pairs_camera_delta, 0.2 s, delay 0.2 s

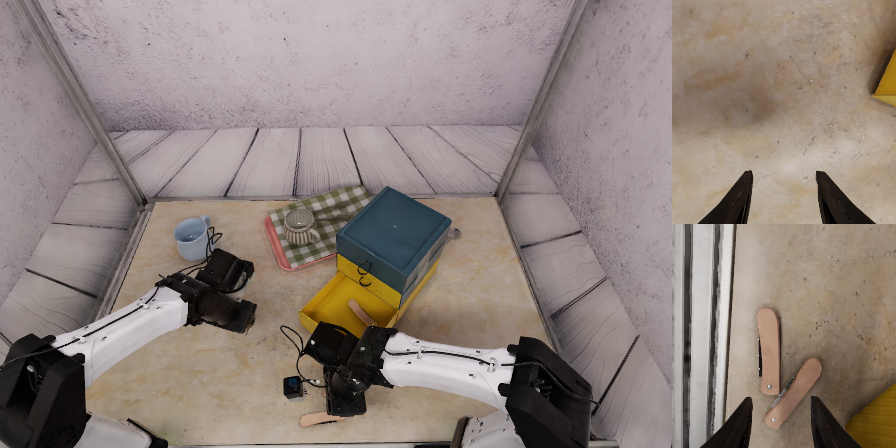R -5 353 773, -28 65 71, -11 -76 65, 43. L -217 216 877, 15 39 91, 95 20 -24, 45. Camera 890, -1 -66 -75

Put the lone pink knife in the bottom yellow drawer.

R: position x=-7 y=+9 z=-2 rotation rx=-1.5 ry=-2.4 rz=+0.2 grip=+1 | L: position x=+0 y=+0 z=+0 grip=+1
